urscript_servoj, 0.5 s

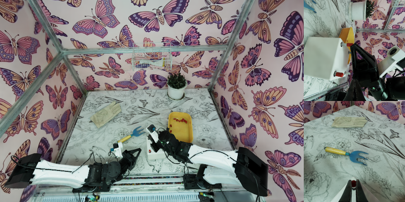R joints 58 67 28 9 10 5, 213 -21 149, 60 64 -48, 73 -68 0, 8. L joints -87 52 13 23 -43 -101, 126 37 171, 72 -66 -22, 15 -15 98, 0. Camera -134 -38 874, 65 0 -76, -2 -100 -2
servoj([1.0093, 1.1666, 0.4917, 0.1596, 0.1729, 0.0834]) # right
rq_move(233) # right
servoj([-1.5245, 0.9013, 0.2192, 0.3943, -0.7567, -1.7584]) # left
rq_move(255) # left

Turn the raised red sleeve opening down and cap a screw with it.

servoj([1.0102, 1.1919, 0.4817, 0.1683, 0.1748, 0.0824]) # right
rq_move(237) # right
